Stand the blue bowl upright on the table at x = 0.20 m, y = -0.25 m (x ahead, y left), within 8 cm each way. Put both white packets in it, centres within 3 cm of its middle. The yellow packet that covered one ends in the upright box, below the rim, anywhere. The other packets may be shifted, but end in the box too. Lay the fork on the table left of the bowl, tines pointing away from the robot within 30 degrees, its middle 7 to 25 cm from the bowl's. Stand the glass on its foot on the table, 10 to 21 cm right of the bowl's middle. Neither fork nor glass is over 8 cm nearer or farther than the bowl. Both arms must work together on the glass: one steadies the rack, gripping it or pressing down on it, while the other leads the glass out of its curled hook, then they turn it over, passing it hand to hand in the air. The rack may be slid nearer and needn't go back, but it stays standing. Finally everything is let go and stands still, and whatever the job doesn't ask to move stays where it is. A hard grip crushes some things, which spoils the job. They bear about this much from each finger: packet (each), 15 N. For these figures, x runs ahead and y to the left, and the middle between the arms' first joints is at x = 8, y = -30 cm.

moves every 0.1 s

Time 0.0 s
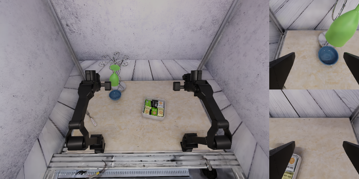C548 R586655393498566575600501502086 L434654393499564577600501501087

L501510501500499498460
L501521502499499497460
L502542505498498494471
L503556507497496491492
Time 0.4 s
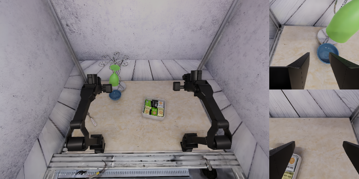C548 R586655393498566575600501502086 L435666394501566575600495504039

L504566508496495490507
L504566508497496490500
L504563511497496491500
L504560513497496492500
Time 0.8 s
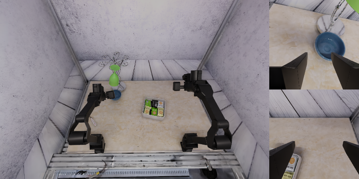C548 R586655393498566575600501502086 L437692397505569572598482511042

L504546523498498495500
L503536530499499497500
L502522526
L502514518
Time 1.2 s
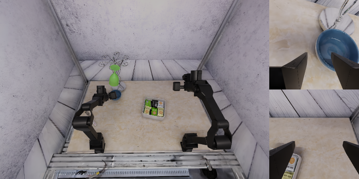C548 R586655393498566575600501503086 L438705406506570571597479513042

L500506509
L500502503
hold
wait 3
L500505505
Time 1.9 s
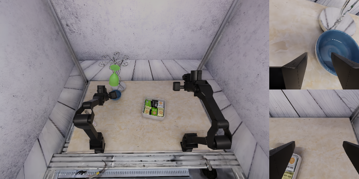C548 R586655393498566575600501503086 L438706408506570571597479513042

L500509510
L501511515
L502513517
L501511515
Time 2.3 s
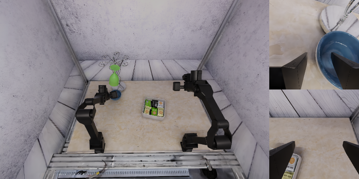C548 R586655393498566575600501503086 L438711413506570571597479513042

L501509512
L501504506501500500460
L500501503501500500460
L500500501500500500473
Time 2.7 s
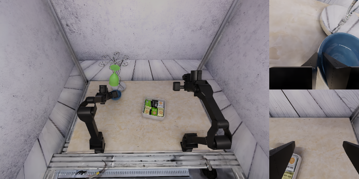C548 R586655393498566575600501503086 L438713415506570572597479513007

L500500500500500500493
L500499500500500500494
L500499500500500500494
hold
L500493493
L500486486
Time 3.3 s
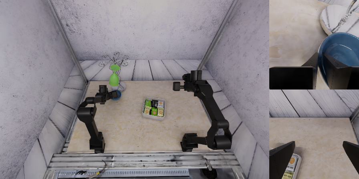C548 R586655393498566575600501503086 L438712413506570571597479513006

L505482473500502500494
L511481466500503500494
L526488457500508500494
L537496450500511500494
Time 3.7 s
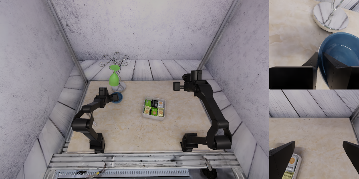C548 R586655393498566575600501503086 L445706399511570571598479506006

L543500447500515500494
L543499447500516500494
L543498446500518500494
L544498446500520500494
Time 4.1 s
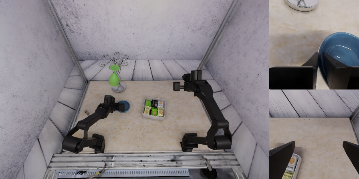C548 R586655393498566575600501503086 L463705378527570567596479483006

L543499446500522500494
L544498445500524500494
L543498445499525500494
L543498445499526500494
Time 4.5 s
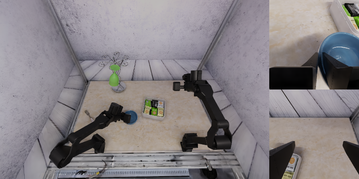C548 R586655393498566575600501503086 L480704357547570554585479452006

L535504455500522500494
L528509465501518500494
L514519482500510500494
L506525494500504500494
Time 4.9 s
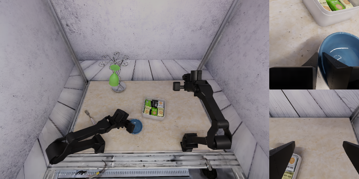C548 R586655393498566575600501503086 L489708345557570543574479436006

L500521500
L501512499
L500505500500500500524
L500502500500500500524
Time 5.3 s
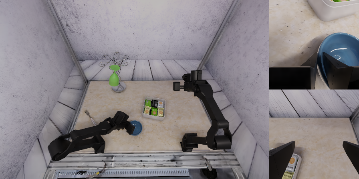C548 R586655393498566575600501503086 L490713345558570543573479435009

L500500500500500500521
hold
hold
hold
L493492494
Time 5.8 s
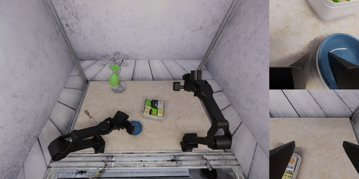C548 R586655393498566575600501503086 L490713345558569543573479435031

L485484489
L474477487499497502509
L465474486498495503509
L454483497493486507505
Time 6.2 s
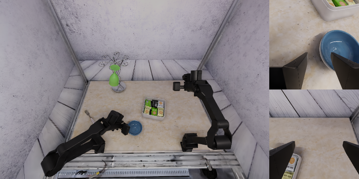C548 R586655393498566575600501503086 L481704341555571544576480439041

L445493507489477510500
L441498513486469511500
L438501515484465511500
L438501516483463509500
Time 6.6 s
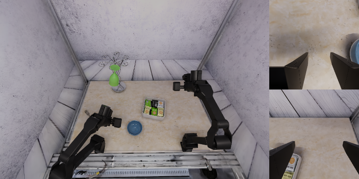C548 R586655393498566575600501503086 L455702345522586545597484483039

L438501516482462507500
L437501515481462504500
L438501514481463502500
L438500514481466499500
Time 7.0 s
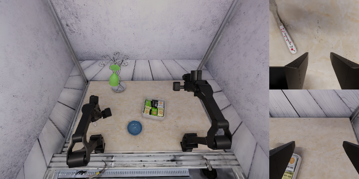C548 R586655393498566575600501503086 L430703351499597524593492537039

L440500515481469497500
L446506513483474496500
L453511511485480495500
L474517506492489497500
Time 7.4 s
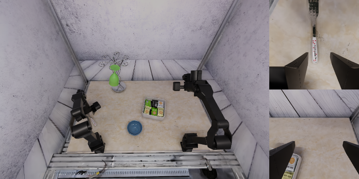C548 R586655393498566575600501503086 L410706355500600502575499566039

L491519502497497499500
L501514500
L499504500
hold
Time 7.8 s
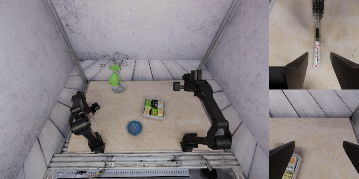C548 R586655393498566575600501503086 L409710355501600500575499567039

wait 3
L500508500
L501516499
L501522498
L500524498
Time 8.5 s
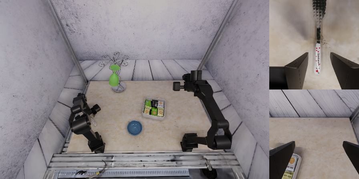C548 R586655393498566575600501503086 L410716355501600500575499567039

L500519499
L500512499
L500505500500500500461
L500503500500500500461
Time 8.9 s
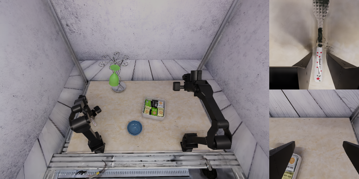C548 R586655393498566575600501503086 L410720355501600500575499567017

L500501500500500500476
L500501499500500500490
L500501500500500500490
L501501499500500500490
L501489499
L501477499
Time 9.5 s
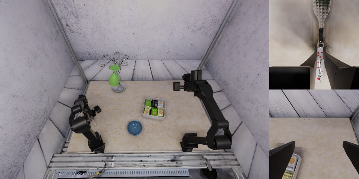C548 R586655393498566575600501503086 L409720355500600501575499567010

L513473495
L528477489500502500490
L549487481500508500490
L563496475500513500490
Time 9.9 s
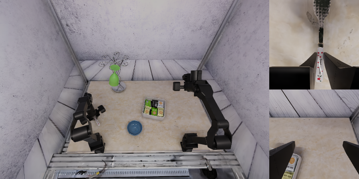C548 R586655393498566575600501503086 L424711349501600499580500560010

L570501471500520499490
L570500472501524499490
L569499471501530499490
L570499471500533500490
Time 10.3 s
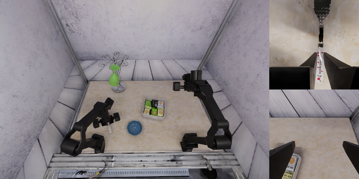C548 R586655393498566575600501503086 L451711338500600500596500528010

L563502475500528500490
L555505478500522499490
L533516488501513499490
L514526495500505499490
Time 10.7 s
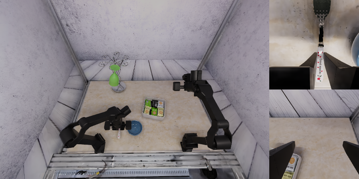C548 R586655393498566575600501503086 L469715331500600500600500502010

L502523500
L501514501
L501505501501500500522
L500502500501500500522
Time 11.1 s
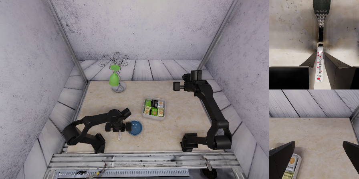C548 R586655393498566575600501503086 L469720331500600499600500501011

L500500501501500500520
hold
hold
hold
hold
